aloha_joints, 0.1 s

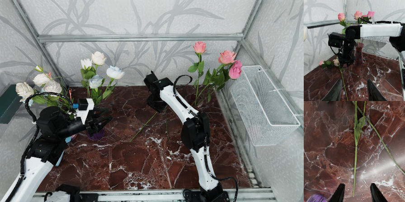R joints 29 129 128 -75 2 67, 434 -76 136, 21 8 -97, -60 -78 -19, 40. L joints -11 51 50 -7 49 5, 252 120 351, 48 -87 -9, -88 -48 1, 41. Camera -114 -51 882, 63 -1 -78, -2 -100 0
[-0.194, 0.894, 0.875, -0.118, 0.859, 0.093, 0.43, 0.500, 2.257, 2.231, -1.305, 0.043, 1.165, 0.42]

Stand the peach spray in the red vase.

[-0.194, 0.894, 0.875, -0.118, 0.859, 0.093, 0.44, 0.487, 2.285, 2.230, -1.287, 0.023, 1.155, 0.30]
